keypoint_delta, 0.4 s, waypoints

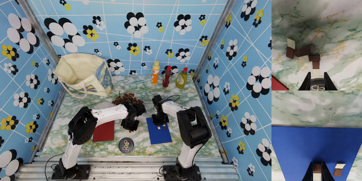R 148 864 408, -3 100 1, 99 2 12, 13. L -41 848 366, 0 100 0, 95 -1 -32, 23. Camera 886, -1 77 63, 100 1 0

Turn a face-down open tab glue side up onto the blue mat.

R502504498510500495500499493 L498502499494499500503499497
